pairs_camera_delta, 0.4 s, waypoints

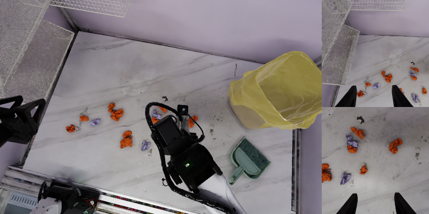R 56 104 588, 3 -7 100, 100 8 -3, 54. L -301 -11 398, 13 -61 78, 99 16 -4, 46. Camera 770, 0 -26 -97

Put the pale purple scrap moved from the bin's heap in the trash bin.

R: position x=-97 y=+41 z=+69 rotation rx=-6.7 ry=+0.1 rz=-1.2 grip=+1 | L: position x=+0 y=+0 z=+0 rotation rx=+0.0 ry=+0.1 rz=+0.0 grip=+1
